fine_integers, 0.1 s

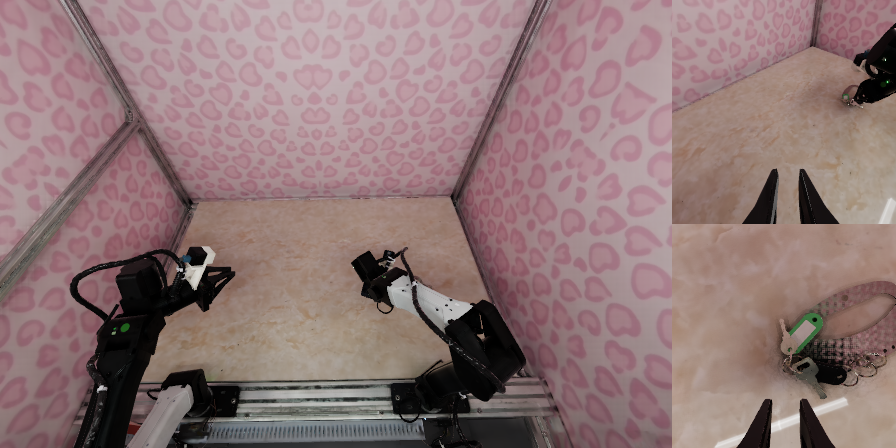R 290 -203 63, 45 -17 -88, -32 -95 1, 19. L 237 207 269, 66 -66 -35, -71 -71 1, 16. Camera -118 -65 885, 64 0 -77, -1 -100 -1
29021,-20320,6319,29164,-4829,7489,1895,23678,20657,26923,20999,-8612,14573,1577

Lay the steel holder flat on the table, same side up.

27024,-19973,13551,29046,-5027,7664,2014,23679,20658,26932,21007,-8613,14568,1610
